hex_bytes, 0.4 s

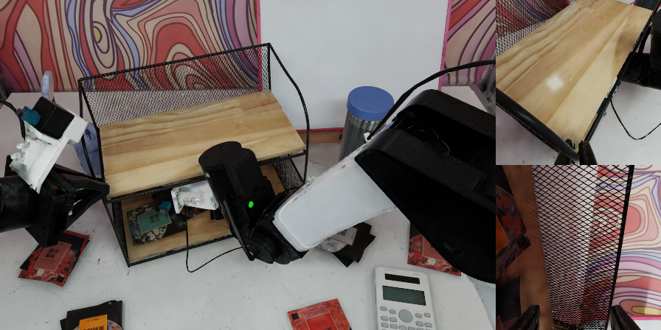R -58 495 485, -29 35 89, -10 -94 33, 53. L -195 384 339, 58 50 64, 75 -1 -66, 4. Camera 572, -1 71 70, 100 2 0

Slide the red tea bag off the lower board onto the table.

8087DF8B580C80F801727800800800800800800FE7
